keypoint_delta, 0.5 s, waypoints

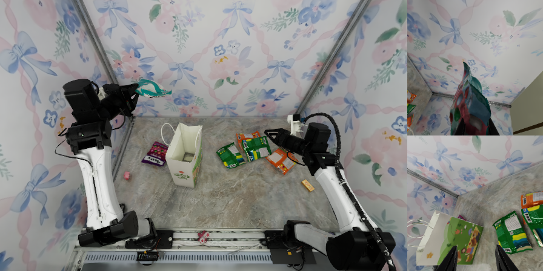R 290 579 472, -61 33 72, 65 73 21, 44. L -228 362 490, 38 11 92, -7 -99 15, 21. Camera 887, 1 78 62, 100 -1 0

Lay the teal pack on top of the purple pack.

R489610577574649464604561475 L453619515432544514428534506
